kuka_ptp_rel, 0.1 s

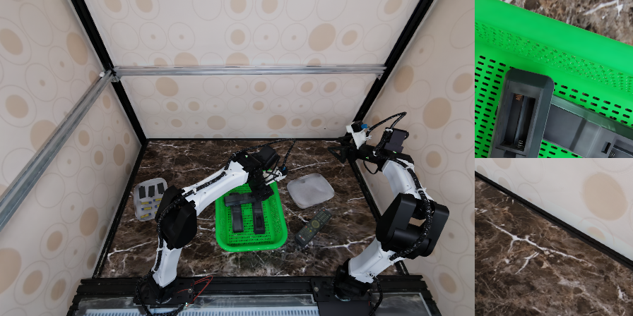R joints -22 97 81 -23 -57 -35, 455 -339 274, 71 62 -34, 66 -75 0, 75. L joints -47 115 106 -60 2 21, 314 -43 165, 22 -29 -93, -92 -38 -10, 65. Camera -129 65 881, 65 -1 -76, -1 -100 1

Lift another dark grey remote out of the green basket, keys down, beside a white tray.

R: GRIP(75.0)
L: PTP_REL {A1 1.52, A2 -0.25, A3 -1.27, A4 0.72, A5 0.76, A6 2.06}
L: GRIP(64.0)
